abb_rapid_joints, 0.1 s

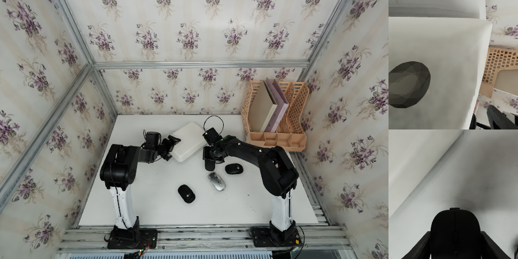R joints 35 116 82 -36 3 40, 375 -46 59, 32 16 -93, -5 -98 -18, 56. L joints -8 117 57 18 35 -64, 453 144 47, 54 -65 -54, 36 -41 84, 89. Camera -127 49 895, 64 -1 -77, -1 -100 0
T_ROB_R: MoveAbsJ [34.8,116.2,82.0,-35.8,3.5,39.6], vmax, fine, tool0;
T_ROB_R: g_MoveTo 56.0;
T_ROB_L: MoveAbsJ [-7.8,116.6,56.9,18.4,34.6,-64.1], vmax, fine, tool0;
T_ROB_L: g_MoveTo 88.8;

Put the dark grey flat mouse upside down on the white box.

T_ROB_R: MoveAbsJ [35.3,108.8,73.7,-21.9,-0.3,49.3], vmax, fine, tool0;
T_ROB_R: g_MoveTo 39.3;
T_ROB_L: MoveAbsJ [-8.5,114.6,62.1,5.0,30.9,-61.0], vmax, fine, tool0;
T_ROB_L: g_MoveTo 89.8;
